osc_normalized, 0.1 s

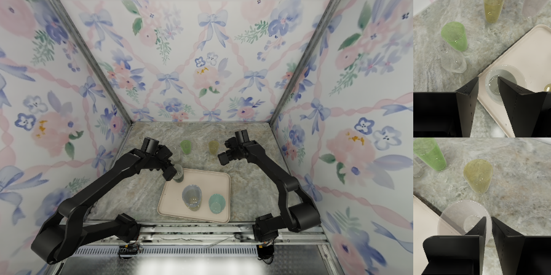R 365 -173 127, 46 31 -83, 49 -87 -5, 5. L 290 142 154, 41 -41 -82, -74 -67 -3, 28. Camera -49 -45 795, 63 0 -78, 0 -100 0

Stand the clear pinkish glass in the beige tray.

[-0.107, 0.129, -0.007, 0.008, 0.009, 0.148, 1.00, 0.083, 0.056, -0.015, -0.018, 0.022, 0.199, 0.35]
